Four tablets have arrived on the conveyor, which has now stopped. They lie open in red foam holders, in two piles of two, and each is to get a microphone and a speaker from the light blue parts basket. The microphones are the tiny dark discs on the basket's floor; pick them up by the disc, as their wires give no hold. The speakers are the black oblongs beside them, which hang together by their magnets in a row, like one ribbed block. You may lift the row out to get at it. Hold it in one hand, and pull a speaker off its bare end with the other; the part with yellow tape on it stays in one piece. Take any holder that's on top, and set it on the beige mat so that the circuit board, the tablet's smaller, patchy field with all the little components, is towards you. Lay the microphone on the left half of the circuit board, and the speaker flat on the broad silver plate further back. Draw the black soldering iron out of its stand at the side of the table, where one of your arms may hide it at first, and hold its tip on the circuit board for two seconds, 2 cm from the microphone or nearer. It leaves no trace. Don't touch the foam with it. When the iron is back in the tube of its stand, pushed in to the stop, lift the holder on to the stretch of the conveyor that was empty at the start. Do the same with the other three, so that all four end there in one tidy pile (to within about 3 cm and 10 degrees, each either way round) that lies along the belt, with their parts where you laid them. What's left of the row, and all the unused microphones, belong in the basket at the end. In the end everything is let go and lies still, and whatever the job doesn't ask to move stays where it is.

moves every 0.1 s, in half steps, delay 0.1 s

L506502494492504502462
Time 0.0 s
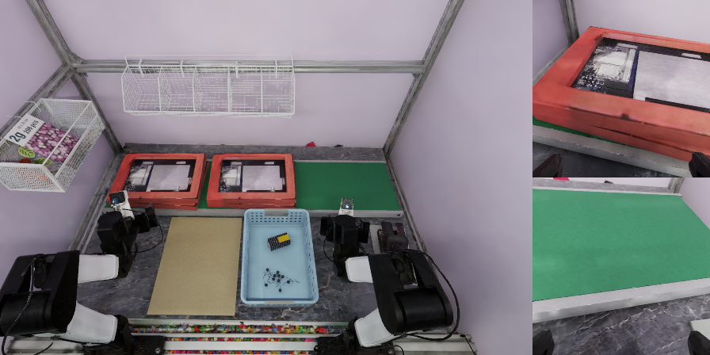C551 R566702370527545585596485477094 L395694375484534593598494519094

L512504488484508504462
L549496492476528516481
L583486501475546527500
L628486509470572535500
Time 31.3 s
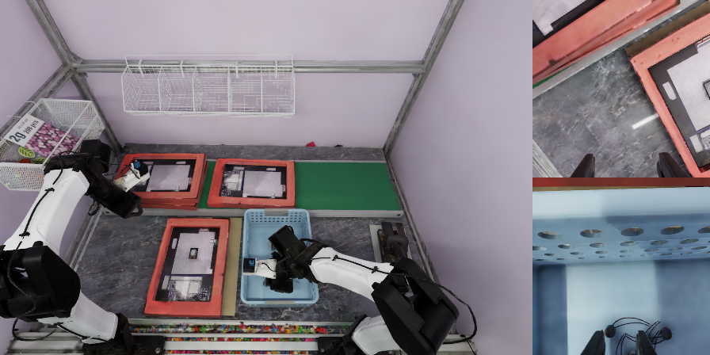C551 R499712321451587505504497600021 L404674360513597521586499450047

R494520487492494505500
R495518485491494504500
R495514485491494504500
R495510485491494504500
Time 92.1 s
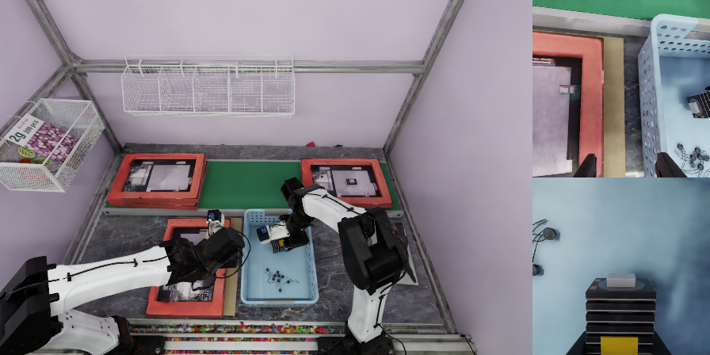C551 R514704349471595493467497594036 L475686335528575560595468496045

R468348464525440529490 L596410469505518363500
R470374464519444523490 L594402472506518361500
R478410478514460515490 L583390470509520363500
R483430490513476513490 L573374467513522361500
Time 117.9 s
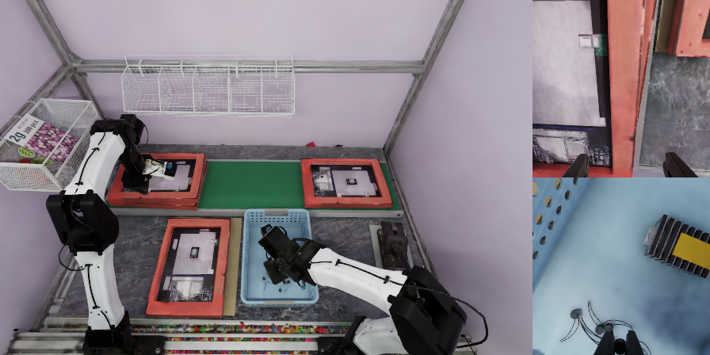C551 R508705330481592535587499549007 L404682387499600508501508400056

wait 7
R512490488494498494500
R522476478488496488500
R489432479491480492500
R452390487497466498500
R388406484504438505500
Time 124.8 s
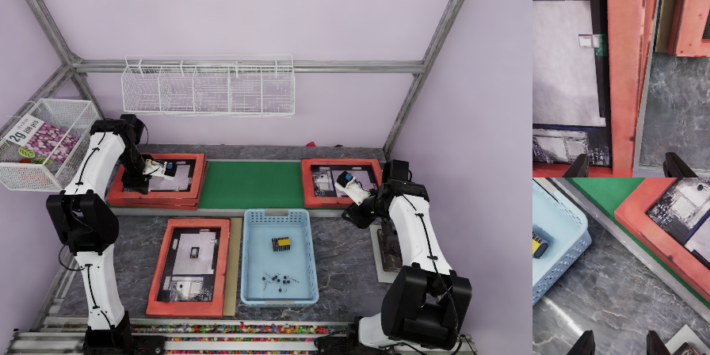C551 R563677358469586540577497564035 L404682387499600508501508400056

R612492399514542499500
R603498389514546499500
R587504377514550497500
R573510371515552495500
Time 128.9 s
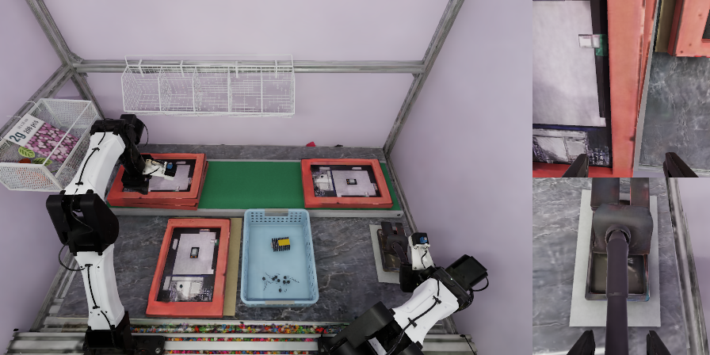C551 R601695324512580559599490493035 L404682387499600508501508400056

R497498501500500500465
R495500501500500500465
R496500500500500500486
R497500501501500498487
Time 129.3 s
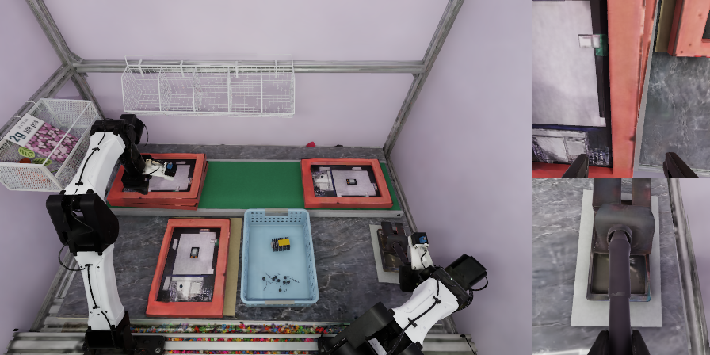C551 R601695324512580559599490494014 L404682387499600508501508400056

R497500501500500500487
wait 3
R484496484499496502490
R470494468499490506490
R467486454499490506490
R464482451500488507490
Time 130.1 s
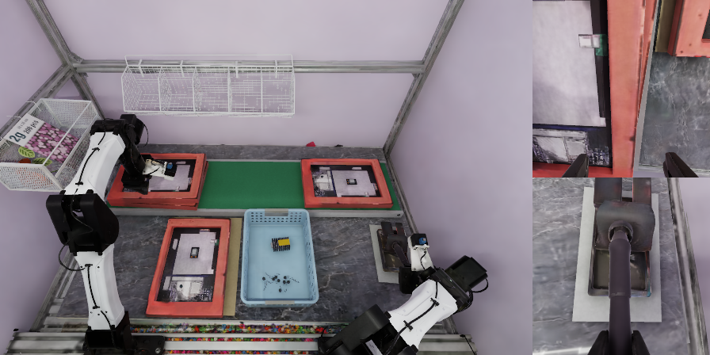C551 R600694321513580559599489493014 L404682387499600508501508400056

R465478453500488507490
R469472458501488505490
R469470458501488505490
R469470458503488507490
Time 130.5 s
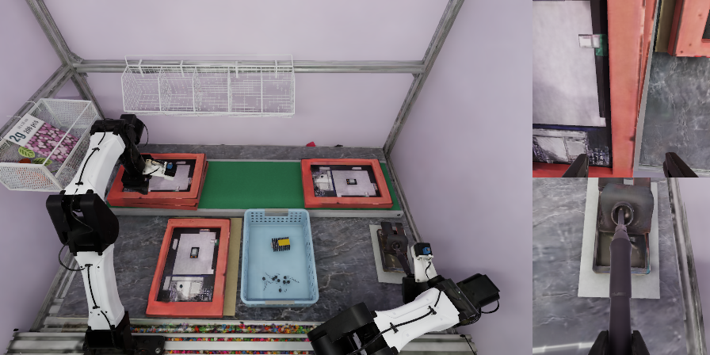C551 R599691313513580558599489494014 L404682387499600508501508400056

R466468459504488509490
R465468461503490511490
R470442468502496513490
R477418477503504514490
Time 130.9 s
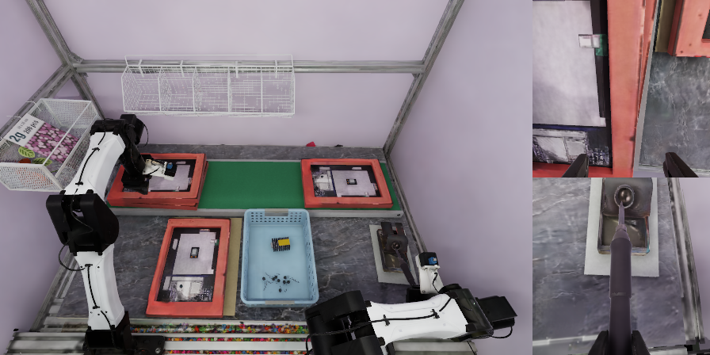C551 R597687305511582557599491493013 L404682387499600508501508400056

R472404520496494514490
R460410560487482518490
R430432601479462523490
R423454610473458526490
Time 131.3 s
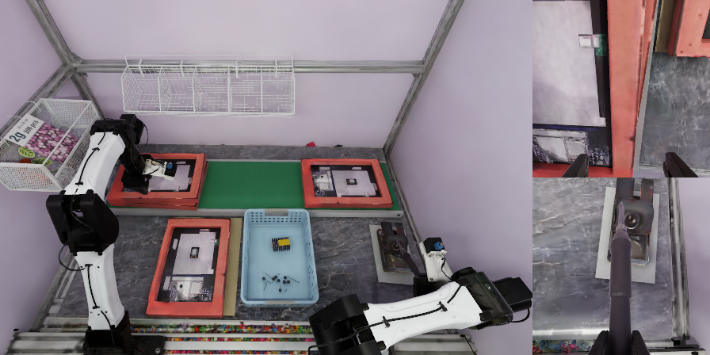C551 R594673312505583556600491504013 L404682387499600508501508400056

R408470603469462521490
R401474595471464513490
R386476581474468505490
R382472572479472499490
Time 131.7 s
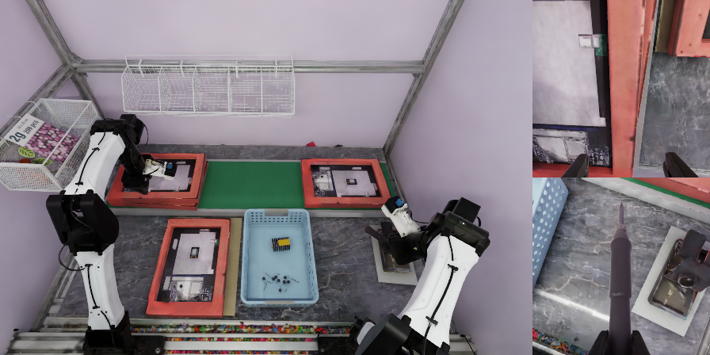C551 R574668334479590539591504541013 L404682387499600508501508400056

R373476559480474498490
R371480548481474496490
R365482531485476493490
R360482519489478491490
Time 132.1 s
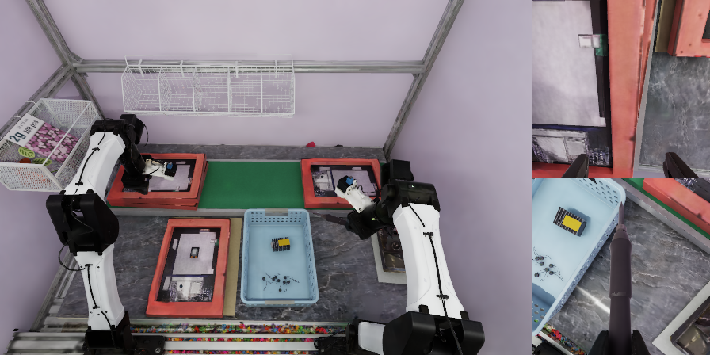C551 R549665344473593525579506561013 L404682387499600508501508400056

R358482504492480490490
R359482497493480491490
R362484485496482491490
R362486473498482492490
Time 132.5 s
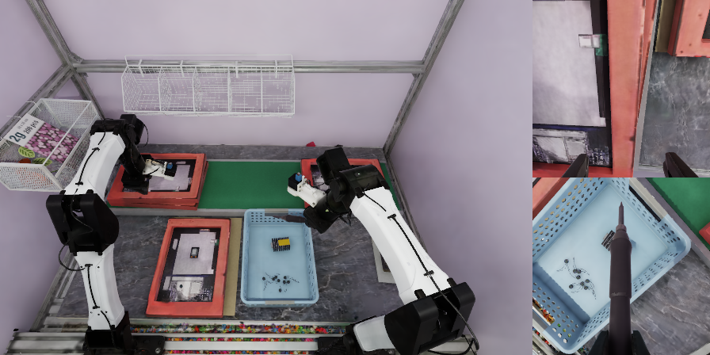C551 R522663343472595517565505576013 L404682387499600508501508400056

R366486455500482493490
R371486444501484494490
R382488429503486495490
R385488420503486495490
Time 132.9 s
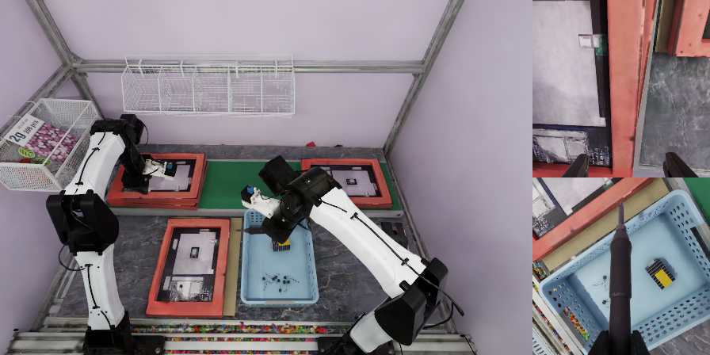C551 R497662332472595512551504586013 L404682387499600508501508400056

R385488415507486497490
R382486417508484498490
R376484423511484509490
R370482429515482518490
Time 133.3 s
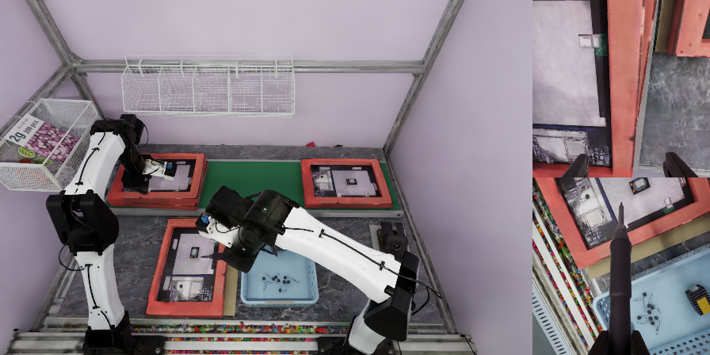C551 R476661314471595510537502593013 L404682387499600508501508400056

R404544461510490515490
R432604492507496509490
R474626512502502497490
R492606516501504491490
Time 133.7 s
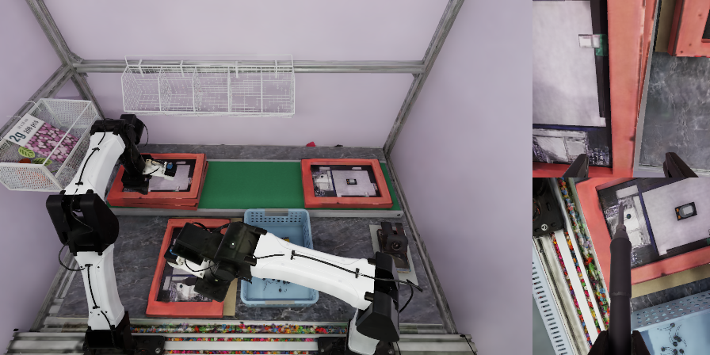C551 R467676305471595508530501595013 L404682387499600508501508400056

R486546520
R484514519504504505490
R489502519504504505490
R494502517
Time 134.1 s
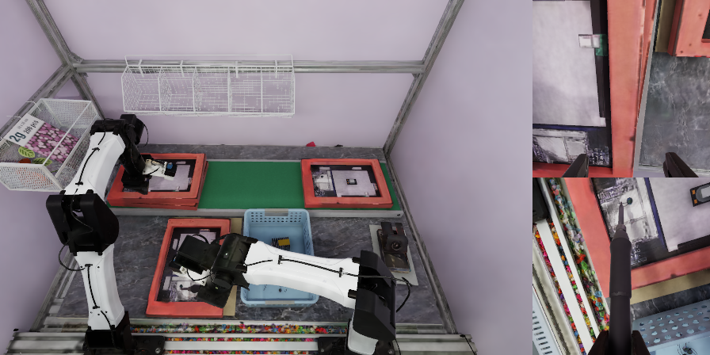C551 R466681306471595508530501595013 L404682387499600508501508400056

R498504515
R501504514
R502504513
R501506510
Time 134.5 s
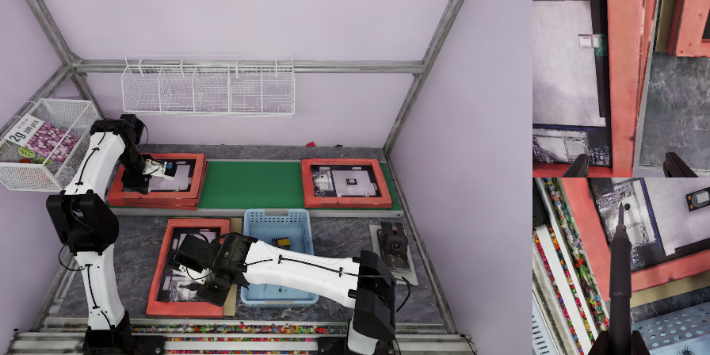C551 R466681307470595509531501595013 L404682387499600508501508400056

R500504504
R499504502
hold
hold
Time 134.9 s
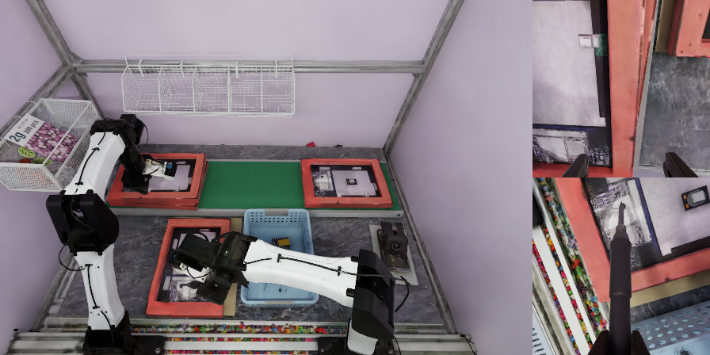C551 R466681308471595510532500595013 L404682387499600508501508400056

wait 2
R502506497499500497490
R502512492499500495490
R506516490500498493490
R508518491498500492490
R512516491498500492490
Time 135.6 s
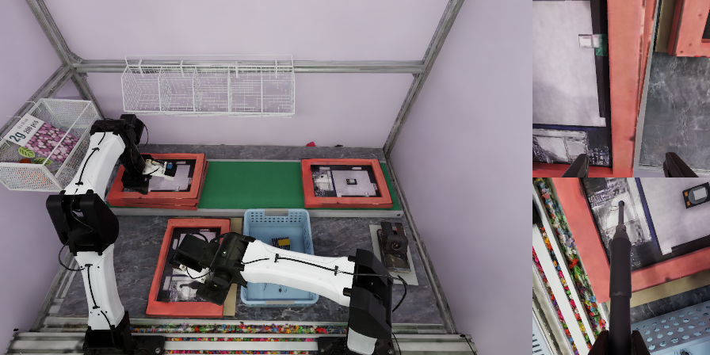C551 R466683308472596510532500595013 L404682387499600508501508400056

R513516489497500493490
R514518488498500492490
R517520487498500492490
R517518487496500491490
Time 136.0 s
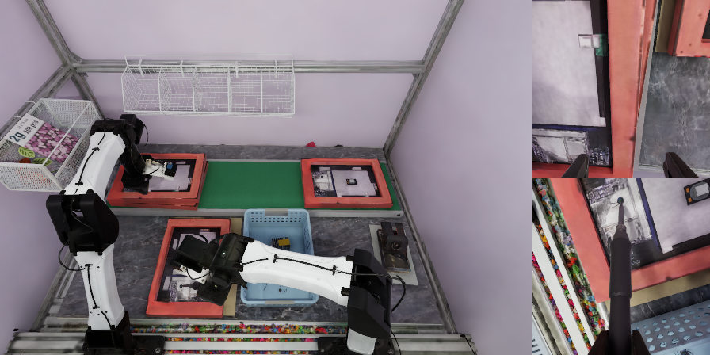C551 R466684308473596510532500595013 L404682387499600508501508400056

R516518489496500491490
R516516489496498491490
R516516489496498491490
R516518489496498491490
R516518489496500491490
R516516489496500491490
R516516489498500492490
R513516489498500492490
R513516489497500493490
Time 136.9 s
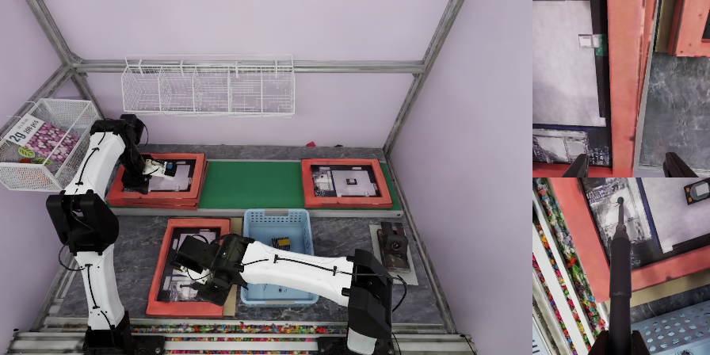C551 R466684308473596510532499595013 L404682387499600508501508400056

R513514489495498492490
R513514489495498492490
R512514491495498492490
R512514491495498492490
R512514491496500491490
R512514491496500491490
R512514491495498492490
R512514491495498492490
R512514491495498492490
R512514491498500492490
R512514491498500492490
R512514491498500492490
R511514493497500493490
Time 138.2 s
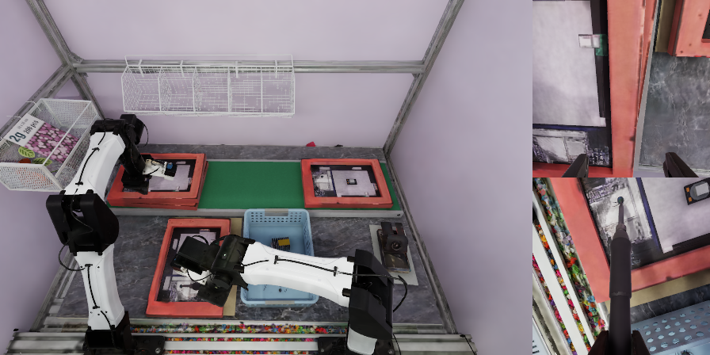C551 R466684308473596510532499595013 L404682387499600508501508400056

R513514494497500493490
R513514494497500493490
R513512494497500493490
R511512493497500493490
R511512493497500493490
R495480492499498506490
R478448489503498518490
R483456490502498513490
R487466490502500508490
R488466493499500509490
R487468495501500510490
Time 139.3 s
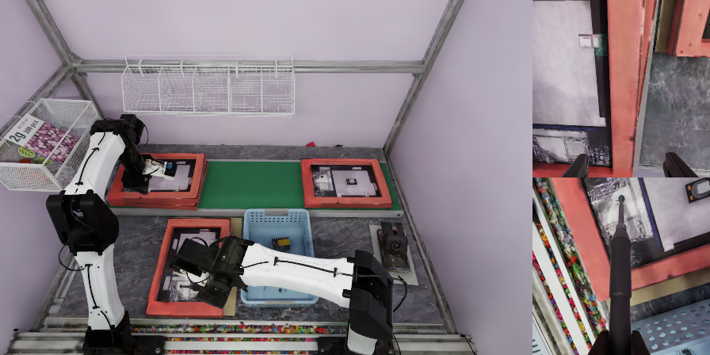C551 R466684307474596511532498595013 L404682387499600508501508400056

R488468497501498510490
R488468497501498510490
R488468497501498510490
R488468497501498510490
R485468498501500510490
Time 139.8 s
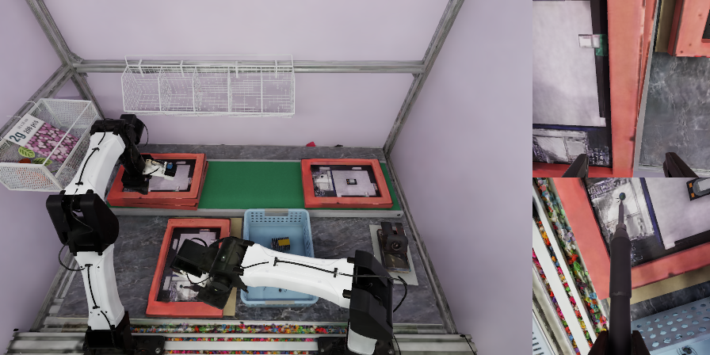C551 R468684306476597510532498595013 L404682387499600508501508400056

R477468503502500515490
R478472506503500514490
R485482505503500511490
R488484504504500509490
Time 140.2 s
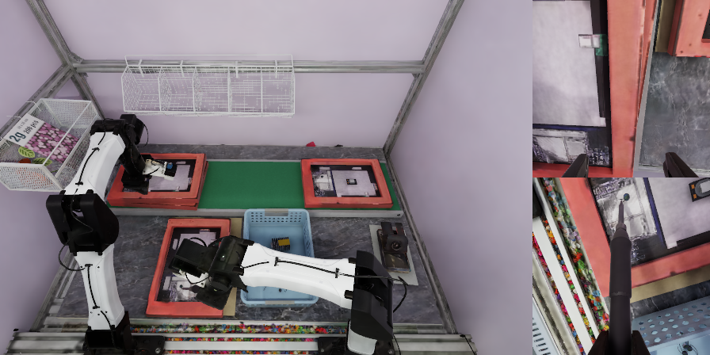C551 R466682305474596510532499595013 L404682387499600508501508400056

R491486504502500508490
R495488504501500505490
R498492503
R499496502
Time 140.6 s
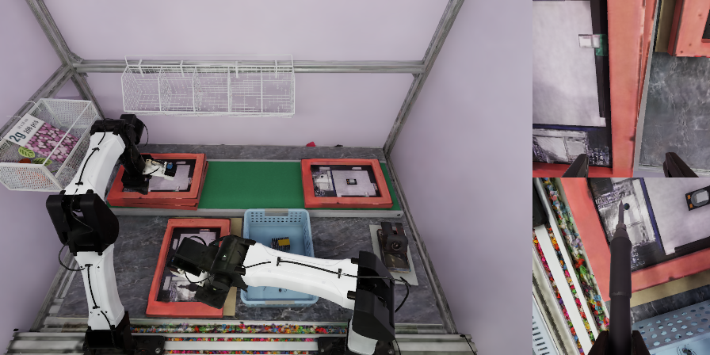C551 R465680306471595510532499595013 L404682387499600508501508400056

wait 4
R504510500499502497490
R510518499499500495490
R514524497498500492490
R516530496497500489490
R520536493497500489490
R523540493497500486490
R525540494497500486490
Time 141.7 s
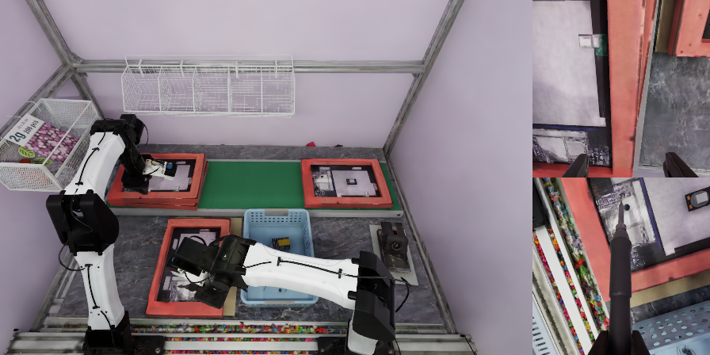C551 R466681306471595510532499595013 L404682387499600508501508400056

R522534494497500489490
R519532495497500489490
R516528496497500489490
R514522497498502492490
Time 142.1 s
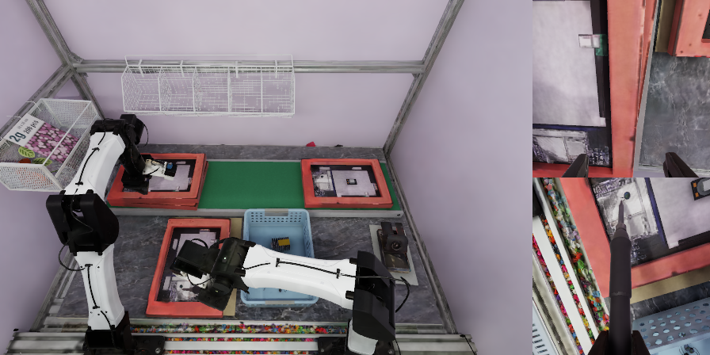C551 R467683305474596509532499595013 L404682387499600508501508400056

R514522497498502492490
R513522498498500492490
R513522498498500492490
R513522498498500492490
R509518496499500495490
R507512497
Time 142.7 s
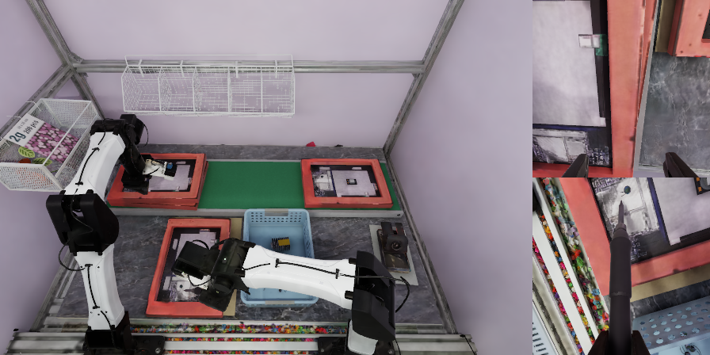C551 R468685305475596509532499595013 L404682387499600508501508400056

R505512499
R504510500
R505510499
R505510499
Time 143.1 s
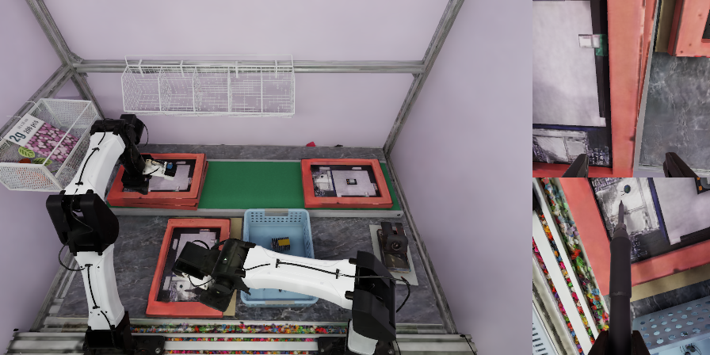C551 R468685305475596509532499595013 L404682387499600508501508400056

R505510499
R504510500
R503510499
R504510498
R504510498
R503508499
R504510500
R504508500
R503508499
R504508498
R504508498
R503508499
R504508500
R504508500
R503508499
R508482495
R509454493
R520404491
R531358488
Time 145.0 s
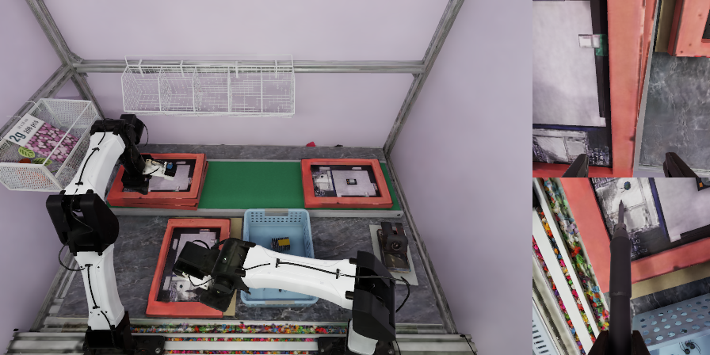C551 R470682304478597508531499595013 L404682387499600508501508400056

R527326502502500508490
R528318512502500513490
R554368551503506514490
R578428584503510514490
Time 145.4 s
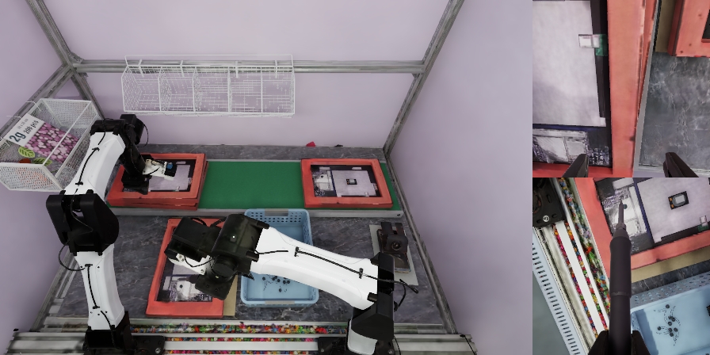C551 R470655307469595510533500594013 L404682387499600508501508400056

R612480605501516505490
R619478604502514508490
R616466598505512515490
R614466594507512516490
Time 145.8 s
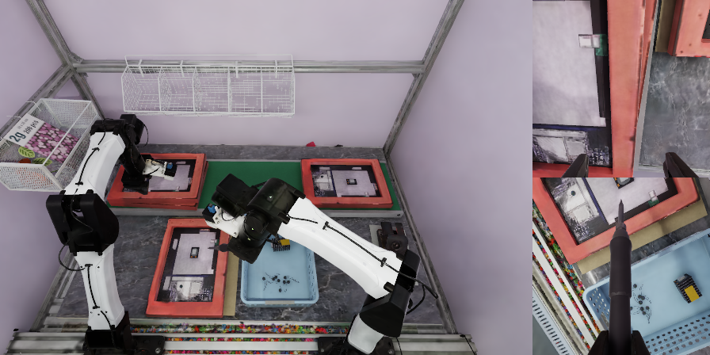C551 R491658327475596512548502588013 L404682387499600508501508400056

R619472581510512515490
R624476574511514513490
R630476555514514515490
R635474543516516516490
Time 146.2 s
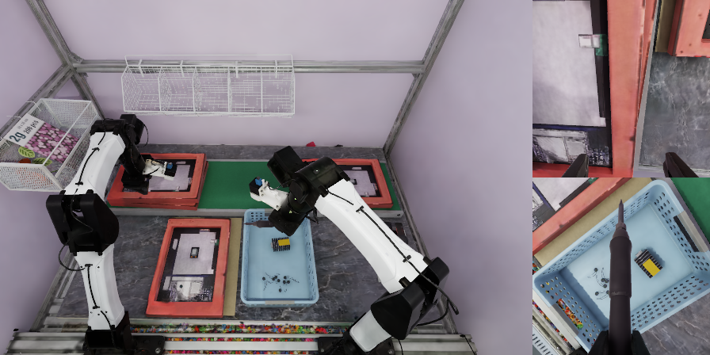C551 R515659341476596515562504578013 L404682387499600508501508400056

R641474526519516516490
R642474520521514515490
R640478507525516513490
R640482500526516511490
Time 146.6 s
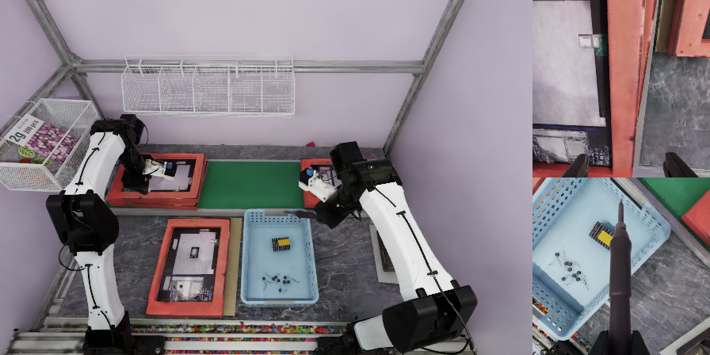C551 R543661345476595521576505565013 L404682387499600508501508400056

R636484479530518509490
R633484468534520506490
R629486449537522501490
R622486440540522496490
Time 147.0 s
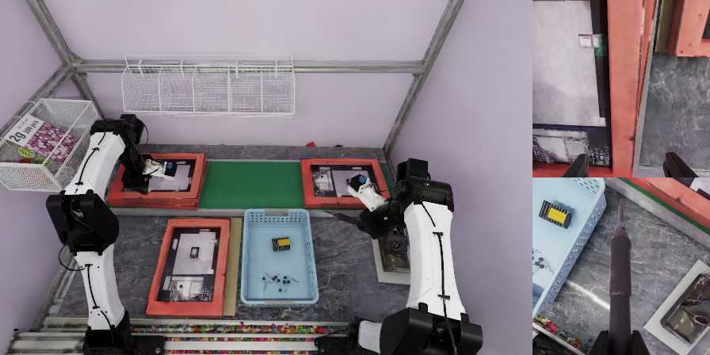C551 R569664338479592532588503547013 L404682387499600508501508400056

R614490426539524489490
R606494417541526482490
R597498404541530474490
R593500395541534466490
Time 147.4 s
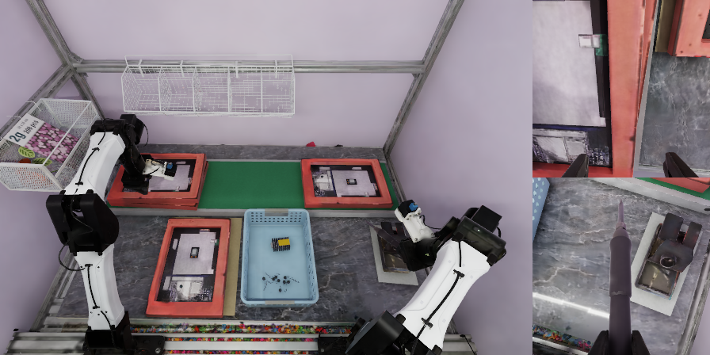C551 R591668320494588547598496520013 L404682387499600508501508400056

R575520410532532466490
R564540429526526469490
R536548470518512478490
R524542498512504484490
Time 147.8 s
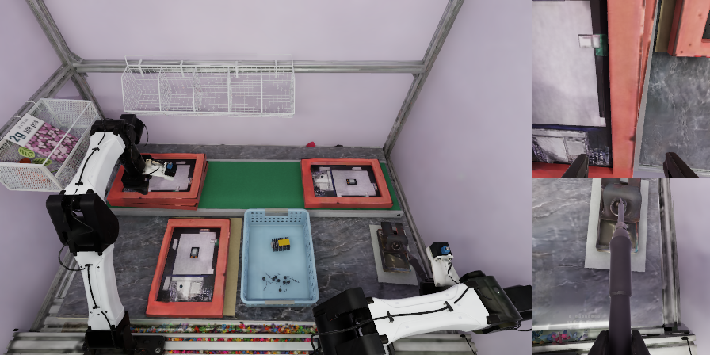C551 R600680303513584553599489493013 L404682387499600508501508400056

R516518519512498484490
R512504526511498486490
R500502528510498495490
R485508526509496505490
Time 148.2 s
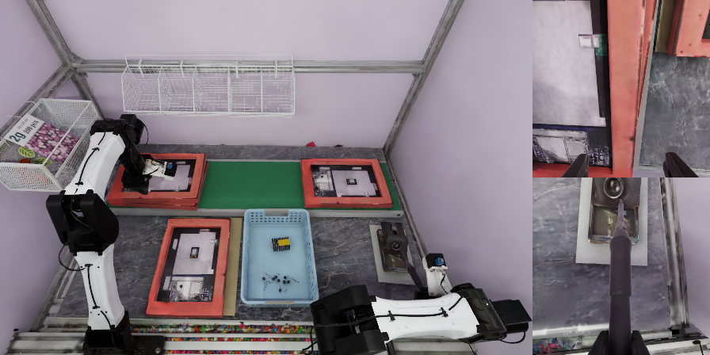C551 R600686304514583553599488494013 L404682387499600508501508400056

R488500521509498505490
R495490516508500502490
R502482513509500496490
R503480514508500495490
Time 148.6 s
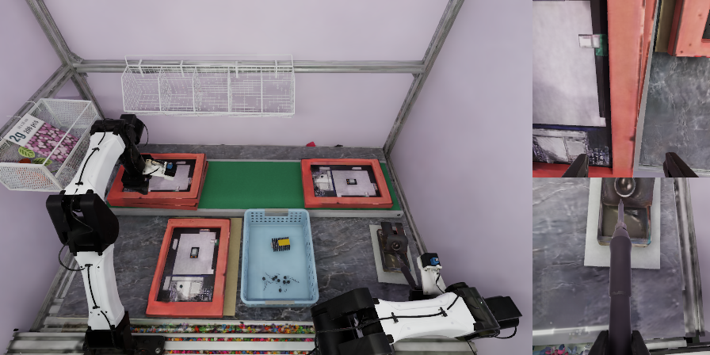C551 R598689305509584553600492495013 L404682387499600508501508400056

R504480512509498493490
R503480511509498493490
R503480511509498493490
R504482509508498495490
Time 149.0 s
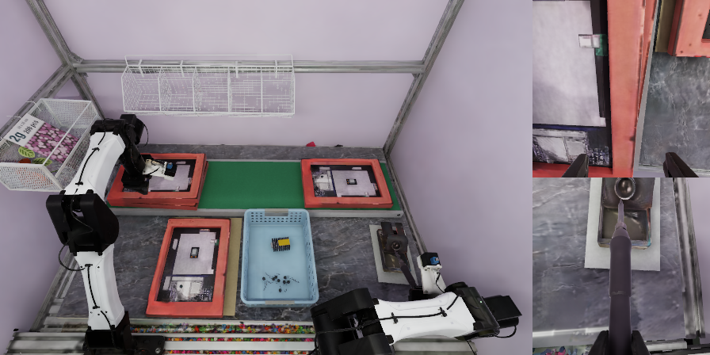C551 R598688306510583555600492495013 L404682387499600508501508400056

R503486507
R505490503
R506492501
R504494500
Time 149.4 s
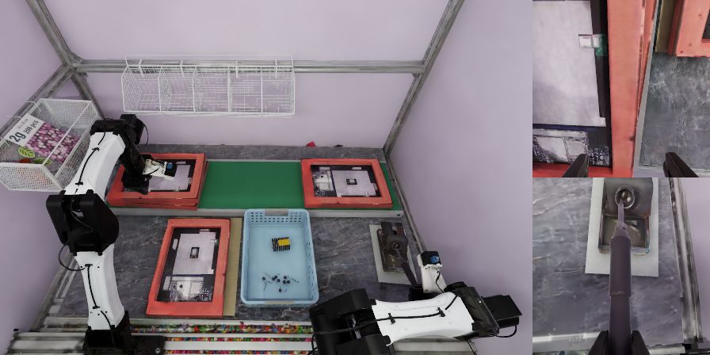C551 R598687307510582557599491495013 L404682387499600508501508400056

hold
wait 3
R505504499498502499490
R509506501
R510510506
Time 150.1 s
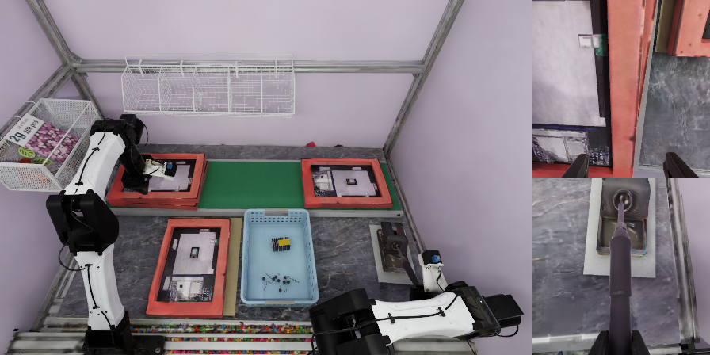C551 R599687307511581557599490495013 L404682387499600508501508400056

R508512510498504499490
R502514513
R497518510498502503490
R496516507
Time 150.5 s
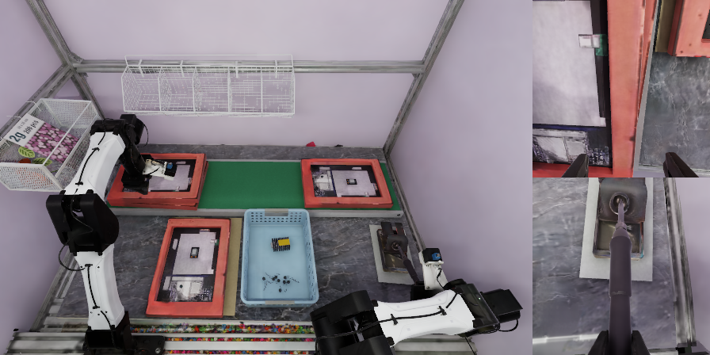C551 R600687309511581557599489495013 L404682387499600508501508400056

R496514502
R496514502
R496514502
R496512502
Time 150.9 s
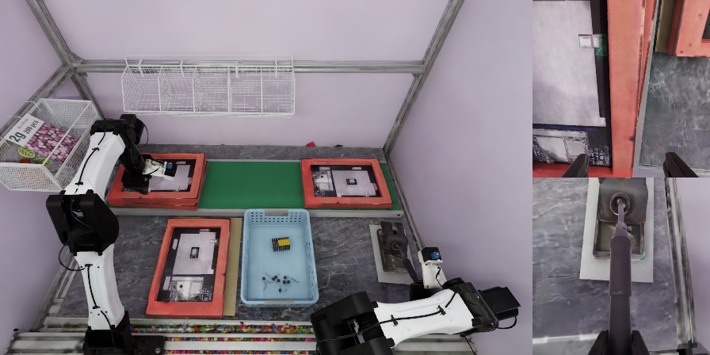C551 R600687309511581557599489495013 L404682387499600508501508400056

R497512501
R496510500
R496508500
R497504498
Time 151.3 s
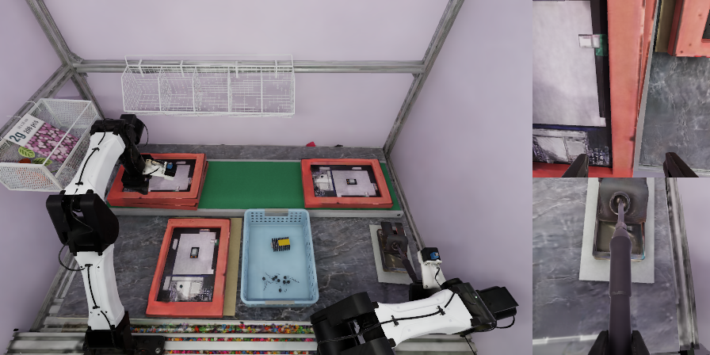C551 R600688309511581557599490495013 L404682387499600508501508400056

R498502499
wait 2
R508504510499504497490
R518506520499510497490
R520510533499510495490
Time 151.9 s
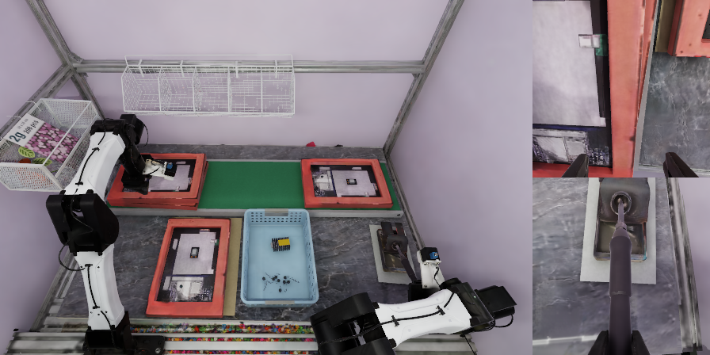C551 R599689311510581558599491495013 L404682387499600508501508400056

R524510538499512495490
R523512539499510495490
R522512541499508495490
R520512540499506495490
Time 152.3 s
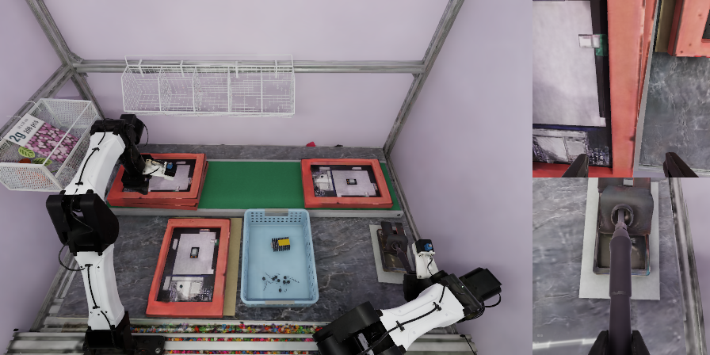C551 R600692318511582557599491494013 L404682387499600508501508400056

R517512538499504495490
R515510530
R513508522500502496490
R509508517
